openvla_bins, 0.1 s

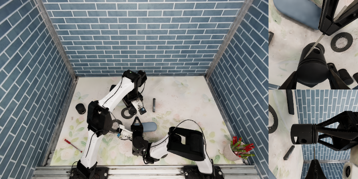R 16 172 821, -1 -77 64, -3 -64 -77, 2. L -9 99 859, 0 64 77, -85 41 -34, 56. Camera 889, 0 -64 -77

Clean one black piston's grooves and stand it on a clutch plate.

127 127 129 128 127 127 0 128 128 128 129 128 128 43
